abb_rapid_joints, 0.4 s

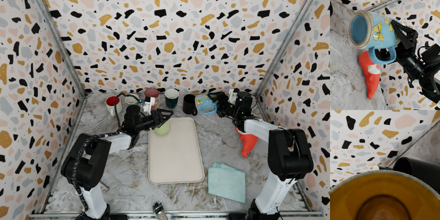R joints 3 107 66 20 -28 60, 523 -195 188, 79 52 -31, -6 -45 -89, 87. L joints -20 103 53 43 44 -63, 407 32 213, 44 -90 -9, -30 -24 93, 52. Camera -120 64 882, 64 -2 -77, -1 -100 1
T_ROB_R: MoveAbsJ [2.8,107.2,65.6,20.4,-28.5,59.7], vmax, fine, tool0;
T_ROB_R: g_MoveTo 87.0;
T_ROB_L: MoveAbsJ [-20.3,103.4,52.5,43.2,43.6,-62.8], vmax, fine, tool0;
T_ROB_L: g_MoveTo 52.0;

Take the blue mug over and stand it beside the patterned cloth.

T_ROB_R: MoveAbsJ [-0.7,109.6,80.0,-4.7,-23.6,34.6], vmax, fine, tool0;
T_ROB_R: g_MoveTo 46.0;
T_ROB_L: MoveAbsJ [-13.8,105.8,64.0,11.2,56.1,-25.9], vmax, fine, tool0;
T_ROB_L: g_MoveTo 57.8;
